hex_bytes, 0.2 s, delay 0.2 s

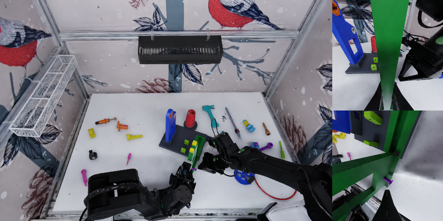R 148 805 356, -56 81 16, 81 58 -8, 0. L 91 769 338, 39 20 90, 92 0 -40, 16. Camera 876, 0 76 65, 100 0 0

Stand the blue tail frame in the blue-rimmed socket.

800800800800800800FFF7FE800806800800800FFF
